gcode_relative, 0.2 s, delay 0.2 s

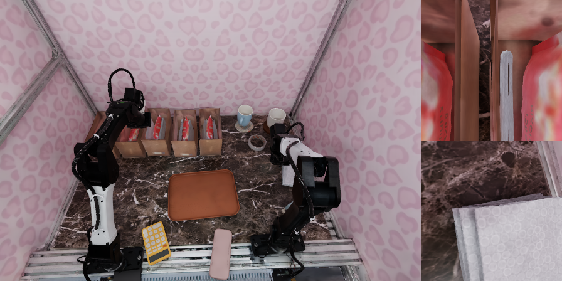R 317 -428 87, 15 -49 -86, -39 -82 41, 0. L 558 222 144, 48 -6 -88, -7 -100 3, 4. Camera -137 -26 881, 61 -7 -79, -10 -100 1

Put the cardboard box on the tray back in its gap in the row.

T2 G91 G1 X-1.0 Y0.6 Z0.3 A0.2 B0.2 C0.0 S18.6
